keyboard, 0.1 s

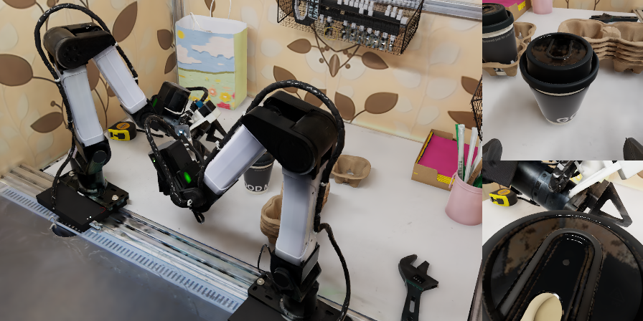R -122 633 883, -9 36 93, 99 -2 10, 76. L -48 667 1010, 88 35 -33, -35 -1 -94, 92. Camera 763, 0 57 82, 100 0 0

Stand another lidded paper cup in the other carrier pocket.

R> x1 L> r1
